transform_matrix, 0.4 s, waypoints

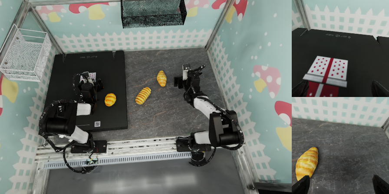R 401 -262 151, 90 5 -44, 11 -99 10, 93. L 395 323 111, 93 24 -29, 25 -97 0, 93. Camera -166 -7 965, 46 -2 -89, -2 -100 1
right matrix: 0.433 0.106 0.895 0.401 0.140 -0.989 0.050 -0.262 0.891 0.104 -0.443 0.151; gripper: 0.093
left matrix: 0.283 0.247 0.927 0.395 0.069 -0.969 0.238 0.323 0.957 -0.003 -0.291 0.111; gripper: 0.093

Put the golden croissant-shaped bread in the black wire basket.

right matrix: 0.888 0.054 0.456 0.434 0.063 -0.998 -0.004 -0.197 0.455 0.032 -0.890 0.112
